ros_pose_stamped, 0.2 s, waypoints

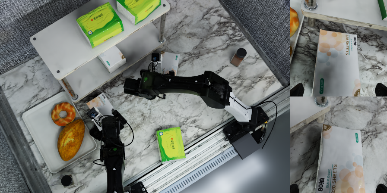R 367 -104 107, 44 -60 -67, -64 -73 23, 90. L 316 200 110, 74 -12 -67, 8 -96 26, 89. Camera -46 227 1465, 25 -15 -96, -52 -85 0
right_pose: {position: {x: 0.3673, y: -0.1040, z: 0.1065}, orientation: {x: 0.869, y: -0.277, z: 0.331, w: 0.240}}
right_gripper: {position: 0.0895}
left_pose: {position: {x: 0.3165, y: 0.2000, z: 0.1097}, orientation: {x: 0.908, y: 0.090, z: 0.395, w: 0.105}}
left_gripper: {position: 0.0893}

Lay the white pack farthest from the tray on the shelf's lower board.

right_pose: {position: {x: 0.3638, y: -0.1095, z: 0.1113}, orientation: {x: 0.867, y: -0.278, z: 0.325, w: 0.255}}
right_gripper: {position: 0.0900}
left_pose: {position: {x: 0.3165, y: 0.1999, z: 0.1099}, orientation: {x: 0.908, y: 0.090, z: 0.395, w: 0.106}}
left_gripper: {position: 0.0900}
